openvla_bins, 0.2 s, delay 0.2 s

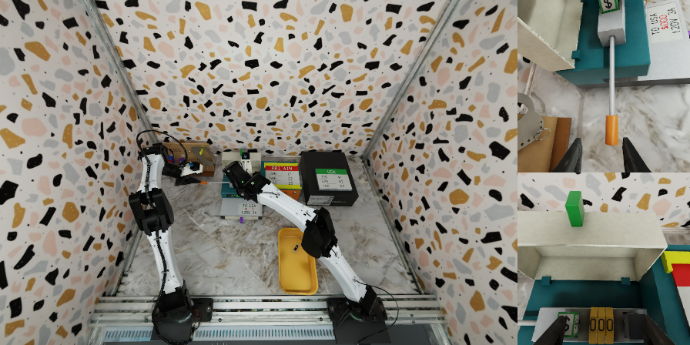R -52 11 930, 0 -27 96, 100 2 1, 68. L -271 24 960, 70 27 66, 3 91 -41, 36. Camera 905, 2 -63 -78

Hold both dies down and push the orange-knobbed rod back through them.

128 128 128 128 128 128 182 128 127 128 128 128 128 96
